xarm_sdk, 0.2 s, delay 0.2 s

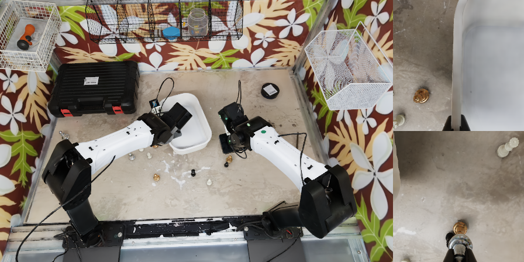R 274 -181 118, 32 6 -95, 20 -98 1, 12. L 343 57 122, 56 9 -83, 30 -95 9, 6. Camera -111 -48 899, 50 -1 -87, -4 -100 -1
right.set_servo_cartesian([273.7, -180.6, 117.7, 179.6, -19.0, 11.8])
right.set_gripper_position(110)
left.set_servo_cartesian([342.9, 56.6, 121.6, 173.6, -33.8, 21.0])
left.set_gripper_position(58)

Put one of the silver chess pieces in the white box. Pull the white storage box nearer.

right.set_servo_cartesian([275.5, -180.1, 118.6, 179.9, -19.2, 11.9])
right.set_gripper_position(0)
left.set_servo_cartesian([342.7, 55.8, 117.8, 174.0, -33.2, 20.5])
left.set_gripper_position(0)
